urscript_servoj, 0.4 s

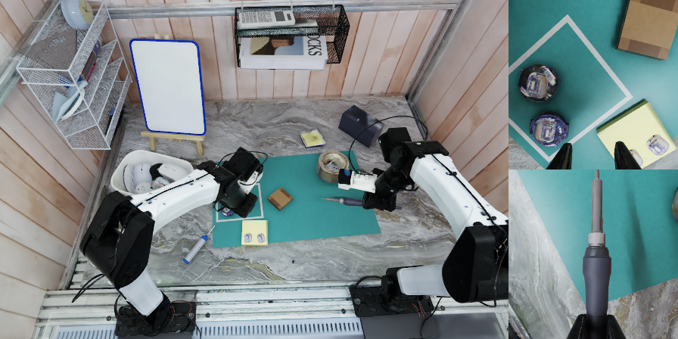R joints 0 77 59 -68 -10 -67, 229 -272 122, 7 19 -98, 93 -38 0, 15. L joints -41 97 66 -43 0 -3, 272 65 74, 21 -20 -96, -63 -78 2, 34. Camera -141 43 871, 56 -2 -83, -7 -100 -2
servoj([0.0051, 1.3359, 1.0342, -1.1952, -0.1804, -1.1768]) # right
rq_move(212) # right
servoj([-0.7103, 1.6921, 1.1577, -0.7439, 0.0054, -0.0559]) # left
rq_move(157) # left

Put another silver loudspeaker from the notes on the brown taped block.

rq_move(255) # right
servoj([-1.0122, 1.6137, 1.0387, -0.8121, -0.2319, -0.9089]) # left
rq_move(154) # left
